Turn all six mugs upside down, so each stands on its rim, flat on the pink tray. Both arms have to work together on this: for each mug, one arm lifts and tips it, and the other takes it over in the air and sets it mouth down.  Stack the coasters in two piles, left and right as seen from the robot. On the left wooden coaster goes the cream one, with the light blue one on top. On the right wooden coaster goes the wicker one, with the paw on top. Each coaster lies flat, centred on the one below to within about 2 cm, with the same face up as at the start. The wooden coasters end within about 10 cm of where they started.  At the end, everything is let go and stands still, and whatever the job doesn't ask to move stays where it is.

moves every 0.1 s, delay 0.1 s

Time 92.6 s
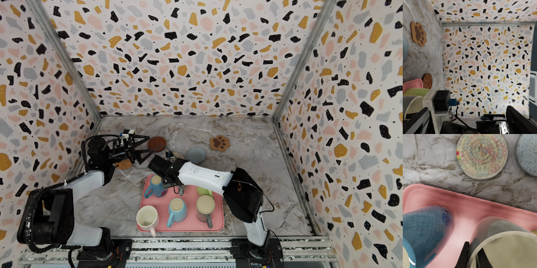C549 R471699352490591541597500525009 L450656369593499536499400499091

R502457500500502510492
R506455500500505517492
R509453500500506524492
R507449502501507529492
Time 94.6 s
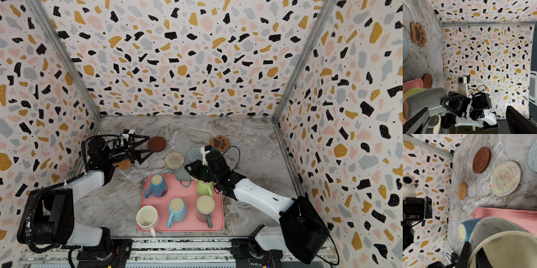C549 R486677356425544549554584507009 L450656369593499536499400499091

R495427499522490529492
R498424498524490530492
R498421496527489530492 L510501490500506500500
R501423495528488530492 L519501483500510501500
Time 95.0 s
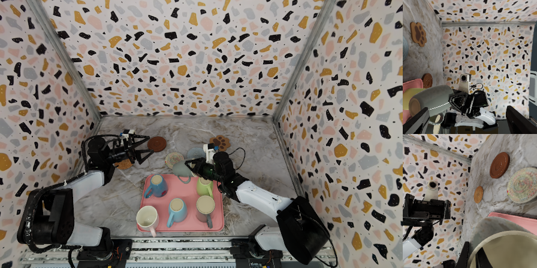C549 R487671358417525549537592515009 L450656369593499536499400499091

R501429495527489526492 L522501479500512501500
R501434493525489523492 L524501480499511501500
R501439490524489519492 L520501484499509500500
R501443489523490517492 L518501487498507500500
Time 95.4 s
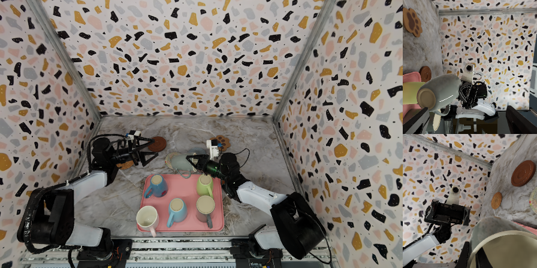C549 R488664360412506547520594526009 L456657365596499527500400498091

R502447489522492515492 L515500490499505500500
R502452489520493513492 L512500492499504500500
R502455489519494512492 L510500494
R503458490518494511492 L509500495499502500500
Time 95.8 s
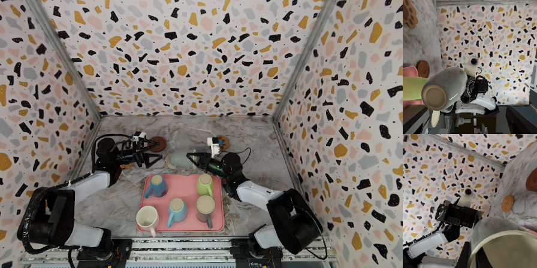C549 R488659359410496543512593534009 L461657362598499522500400498091

R503459491518495510492 L510500496
R504461491517495510492 L510500496499502500500
R503462491516496509492 L507500498
R503464491515497508492 L503500499
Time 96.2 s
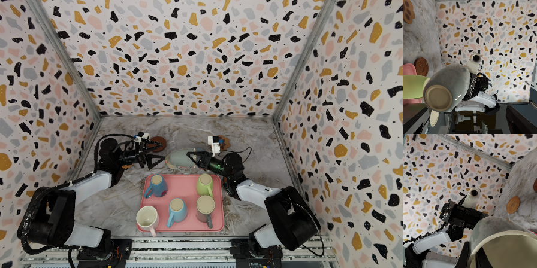C549 R489657359409490540507592538009 L464657360598499519500400498091

R502465491515497507492
R502467491514498507492
R502467492514498507492
R502469493513498506492
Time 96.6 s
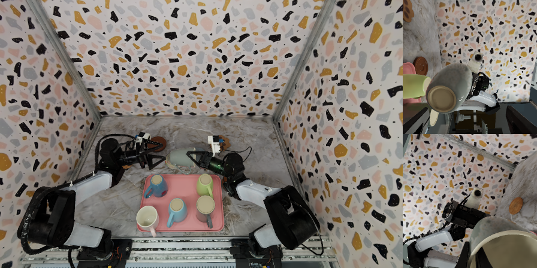C549 R489655359409488539505591540009 L464657360598499519500400498091

R502473494511499505492
R502477496509500505492
R502481497507500504492
R501484498505500503492
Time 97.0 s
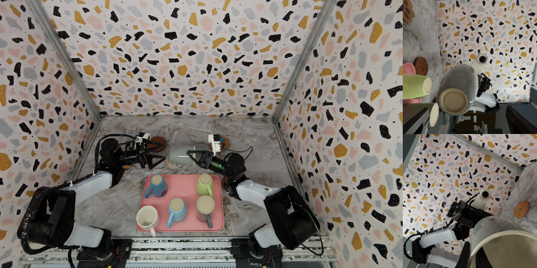C549 R489651358408483536502589546009 L464657360598499519500400498091

R501489499503500502492
R501494500
R500499501
R500503502
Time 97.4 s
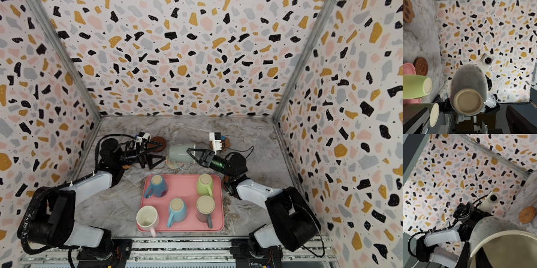C549 R489647357409478535499586551009 L464657360598499519500400498091

R500503502
R500503502
R499503502
R499503501
R499503501
R499504501
R499504501
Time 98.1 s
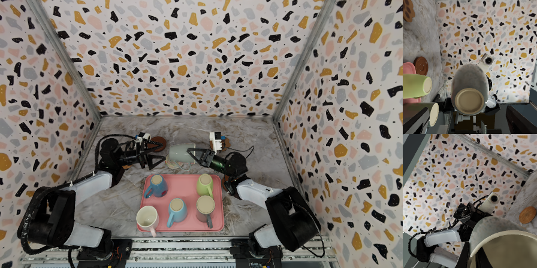C549 R489647357409478535499586551009 L464657360598500519500400499091

R500503501
R500503501
R500502501
hold
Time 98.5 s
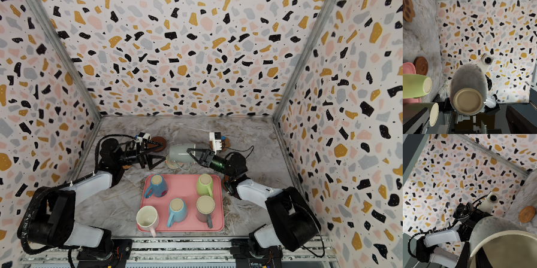C549 R489648357409479535499587550009 L464657360598500519500400499091

hold
L515498500500499499500
L530498499
L527498500
L528497504502496498500
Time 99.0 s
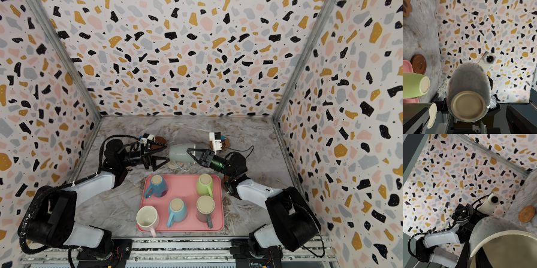C549 R489648357409479535499587550009 L471658358599500517500400501091

L529495508503494497500
L525494507504494497500
L524492505504496497500
L519490507505495497500
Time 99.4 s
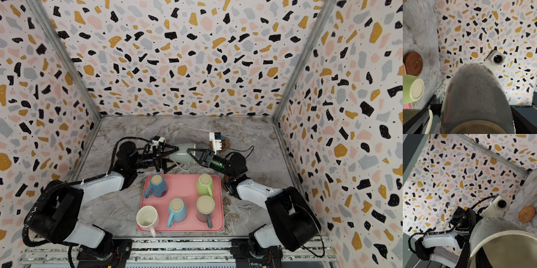C549 R489648357409479535500587550009 L481659357598500518500400502091

L516490508504495498500
L514491506504497498500
L507492505504497498500
L503495505503498498500
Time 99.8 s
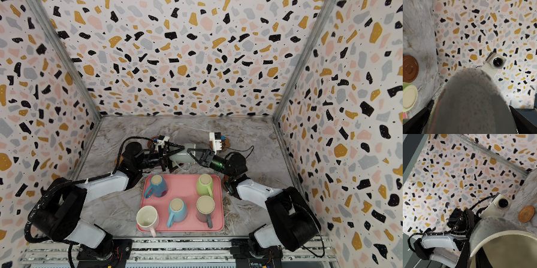C549 R489648357409479535500587550009 L486658357598499520499400501091

L500495504503498499460
L500494503503499498460
L500497502502499499460
L500496502503499499460
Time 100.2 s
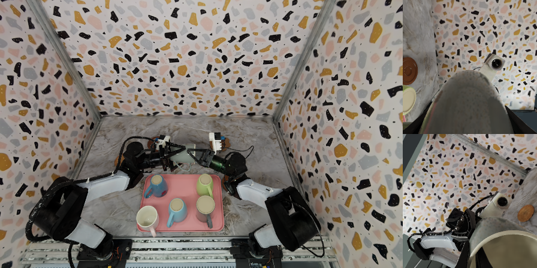C549 R489648357409480536500587549009 L487658358598499521499400501080

L500496502503499499460
R500498499501500500524 L500496501
R500498499501500500524 L500496501
R500499499501500500519 L500496500
